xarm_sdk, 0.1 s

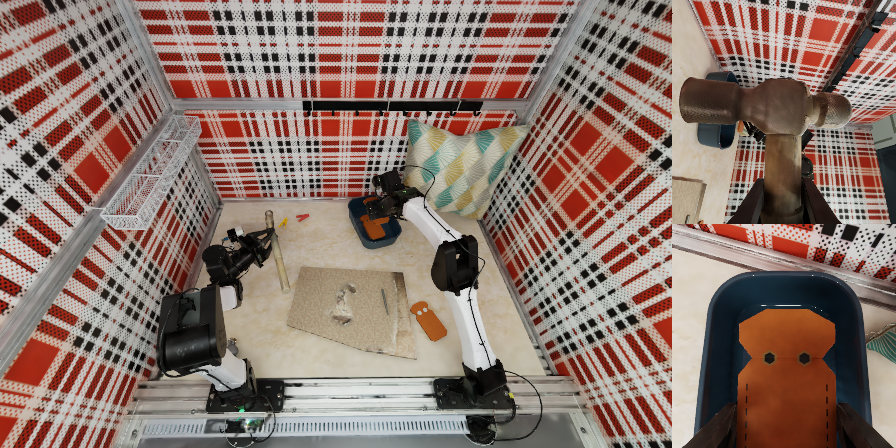R 589 -99 118, 56 17 -81, 30 -95 1, 64. L 393 257 221, 76 -65 2, 4 7 100, 21. Camera -123 75 884, 64 -1 -76, -1 -100 1
right.set_servo_cartesian([588.8, -99.0, 118.0, 179.6, -36.0, 17.8])
right.set_gripper_position(625)
left.set_servo_cartesian([393.0, 257.3, 221.4, 89.1, 4.3, 49.6])
left.set_gripper_position(204)

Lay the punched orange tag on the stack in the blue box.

right.set_servo_cartesian([594.2, -97.7, 61.3, 179.4, -31.6, 17.9])
right.set_gripper_position(576)
left.set_servo_cartesian([392.9, 257.1, 221.3, 89.2, 4.2, 49.6])
left.set_gripper_position(0)
